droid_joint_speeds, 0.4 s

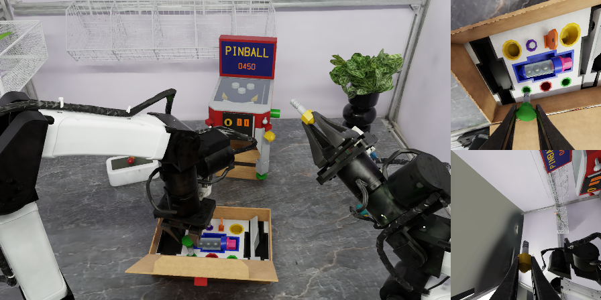R joints 47 21 11 37 6 108, 181 -146 342, 69 56 46, 10 55 -83, 19. L joints -54 90 65 -62 -1 -34, 165 75 90, 2 -3 -100, -35 -93 2, 27. Camera -357 22 678, 81 -3 -58, -4 -100 0

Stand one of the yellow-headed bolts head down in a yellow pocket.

[0.03, 0.01, 0.00, 0.00, 0.03, -0.01, 0.92, 0.00, 0.00, 0.00, 0.00, 0.00, 0.00, 0.82]
